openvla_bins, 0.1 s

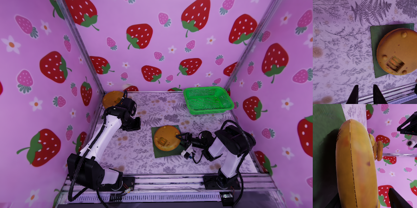R 144 234 846, -94 -12 31, -15 -69 -71, 62. L -115 148 772, 29 45 84, 96 -18 -22, 20. Camera 874, 0 -64 -77

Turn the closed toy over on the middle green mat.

128 128 128 128 127 129 170 128 128 128 128 128 128 54
